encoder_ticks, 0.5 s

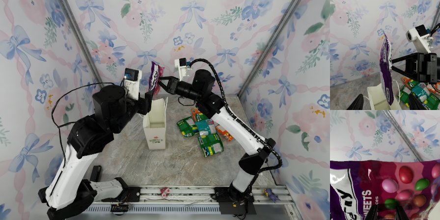R joints 42 103 115 -8 -23 42, 359 98 495, 42 91 6, 70 -28 -66, 24. L joints -43 70 113 -54 -22 -4, 262 152 528, 92 -35 -18, -35 -94 -1, 63. Camera -116 78 887, 62 -1 -78, 0 -100 1
2523,3222,3362,1953,1781,2528,24,1561,2843,3332,1433,1801,2004,63

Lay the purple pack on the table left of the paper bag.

2523,3222,3362,1952,1781,2528,22,1526,3086,3643,1249,1644,1989,62
